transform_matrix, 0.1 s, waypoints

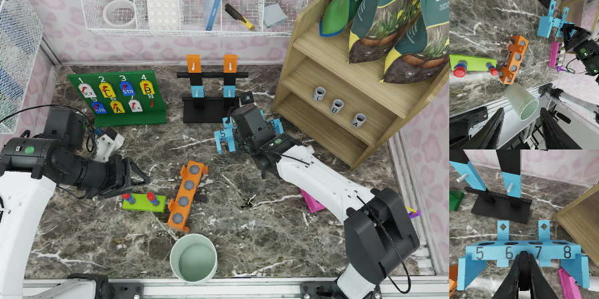R 420 -74 127, 66 8 -75, 19 -98 6, 13. L 229 189 233, 6 -59 -80, 15 -79 59, 52. Camera 21 -1 896, 40 -1 -91, 0 -100 1
right matrix: 0.731 0.188 0.656 0.420 0.177 -0.981 0.084 -0.074 0.659 0.055 -0.750 0.127; gripper: 0.013
left matrix: 0.987 0.147 0.060 0.229 0.153 -0.790 -0.593 0.189 -0.040 0.595 -0.803 0.233; gripper: 0.052

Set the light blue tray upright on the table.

right matrix: 0.421 0.256 0.870 0.416 0.271 -0.951 0.149 -0.050 0.866 0.174 -0.469 0.183; gripper: 0.000
left matrix: 0.976 -0.212 -0.040 0.261 -0.174 -0.664 -0.727 0.154 0.128 0.717 -0.685 0.249; gripper: 0.054
